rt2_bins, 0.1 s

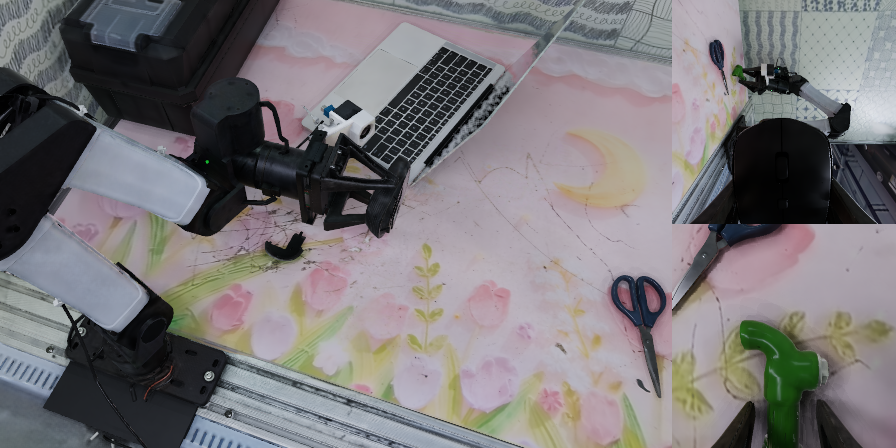R 190 -424 20, 31 38 -87, 77 -64 0, 46. L 210 62 181, 0 -100 -1, 1 -1 100, 57. Camera -135 -19 699, 49 20 -85, 33 -94 -3

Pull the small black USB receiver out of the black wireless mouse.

0 128 131 141 130 130 128 127 128 128 128 128 128 128 132
